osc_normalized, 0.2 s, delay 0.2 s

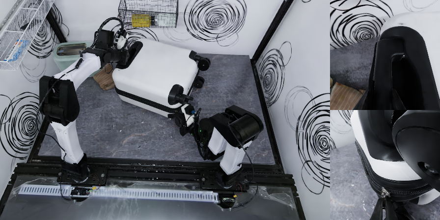R 270 -97 98, 71 68 -18, 68 -73 -8, 6. L 543 167 202, 71 -28 -64, -37 -93 0, 29. Camera -176 -43 894, 51 0 -86, 3 -100 2

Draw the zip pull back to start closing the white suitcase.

[0.003, -0.003, 0.000, 0.000, 0.000, 0.000, 0.98, 0.001, -0.006, 0.003, 0.008, -0.007, -0.003, 0.51]
